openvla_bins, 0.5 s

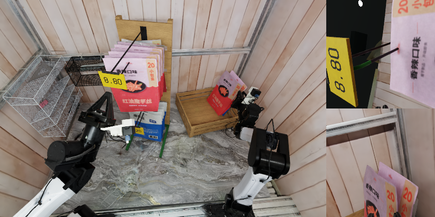R 423 -83 856, 15 -82 55, 97 23 7, 19. L -167 -36 475, 33 -94 6, 11 10 99, 2. Camera 858, -1 -66 -75

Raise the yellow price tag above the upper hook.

132 122 136 129 129 129 52 128 128 128 128 128 128 5
